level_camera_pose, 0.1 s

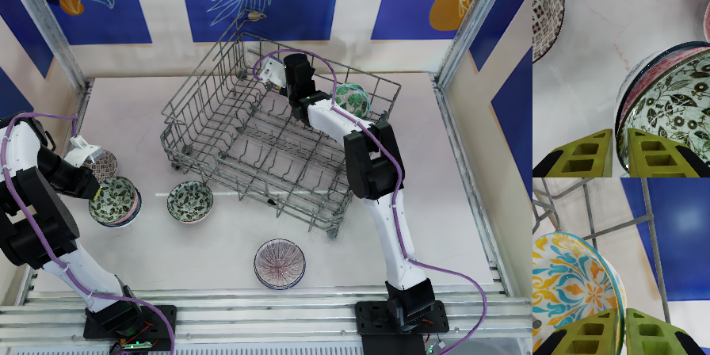R 74 789 838, -2 35 94, 37 -87 33, 4. L -420 809 442, 29 96 2, 91 -27 -32, 8. Camera 938, -1 86 52, 100 1 0
R519697460498535594537413533004 L395702360529596502591473468008

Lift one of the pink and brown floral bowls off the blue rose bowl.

R519697459497535593537413534000 L395705361530595502591472468000
